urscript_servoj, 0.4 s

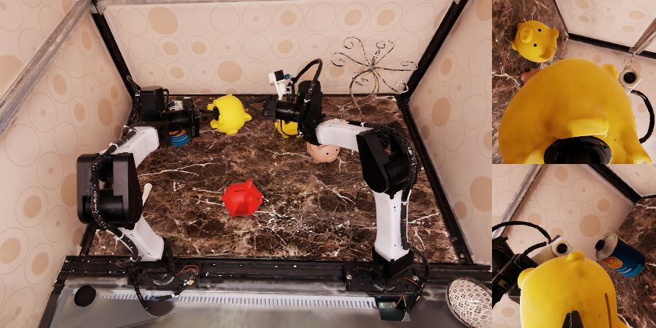R joints 32 120 81 36 -47 54, 449 66 236, 27 96 -3, 54 -17 -82, 0. L joints 2 92 61 2 61 -74, 412 174 233, 46 -85 -24, 27 -12 95, 0. Camera -186 43 841, 56 4 -82, 3 -100 -3
servoj([0.5625, 2.0913, 1.4170, 0.6364, -0.8196, 0.9345]) # right
rq_move(255) # right
servoj([0.0272, 1.6142, 1.0653, 0.0329, 1.0575, -1.2933]) # left
rq_move(254) # left

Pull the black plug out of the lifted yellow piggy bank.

servoj([0.5704, 2.1003, 1.4297, 0.6161, -0.8335, 0.9279]) # right
servoj([0.0390, 1.5702, 1.0487, 0.0488, 1.0800, -1.2756]) # left
rq_move(255) # left
